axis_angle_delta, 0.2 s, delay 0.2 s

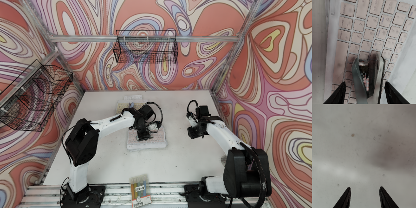R 294 -287 79, 24 8 -97, 33 -95 1, 46. L 306 7 51, 6 -15 -99, -96 -28 -2, 62. Camera -53 -58 797, 63 -1 -78, -1 -100 0

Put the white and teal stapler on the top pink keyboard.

right position: 0.0 0.0 0.0; gripper: 4.6
left position: -1.4 6.4 4.3; rotation: -0.18 -0.14 0.97 6.2; gripper: 6.2
